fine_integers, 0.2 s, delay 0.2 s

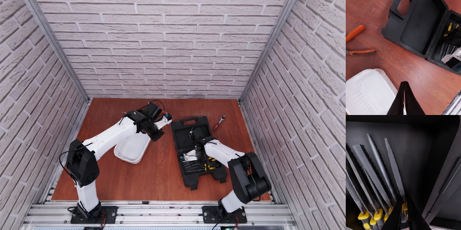R 278 -212 24, 20 -4 -98, 96 19 18, 9. L 350 11 149, 24 -33 -91, -79 -61 1, 0. Camera -104 -48 901, 62 -1 -79, 0 -100 2
27836,-21185,2371,18832,22817,1369,875,34979,1076,14927,26025,-12801,5454,0

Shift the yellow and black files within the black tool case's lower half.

27911,-21145,3426,18773,22883,1527,844,34973,1064,14951,26015,-12800,5458,0
